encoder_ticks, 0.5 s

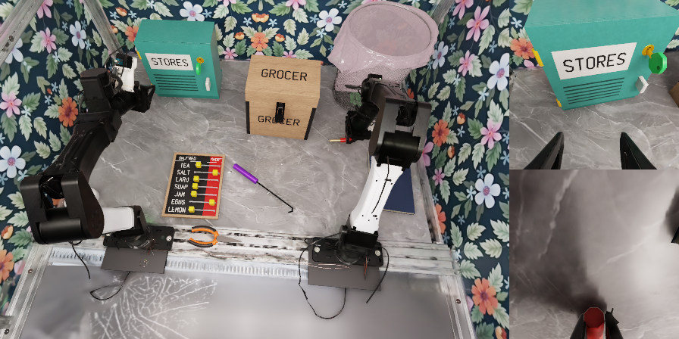R joints -8 120 87 -57 -7 80, 388 -338 19, -1 10 -99, -100 -6 0, 14. L joints 10 69 46 -2 21 8, 390 317 221, 88 -19 -43, -21 -98 0, 49. Camera -197 -49 878, 46 3 -89, 7 -100 0
1960,3418,3042,1400,1973,2955,14,2167,2836,2572,2020,2288,2144,49

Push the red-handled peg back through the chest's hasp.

1961,3405,3060,1371,1972,2956,4,2168,2842,2575,2017,2287,2143,50
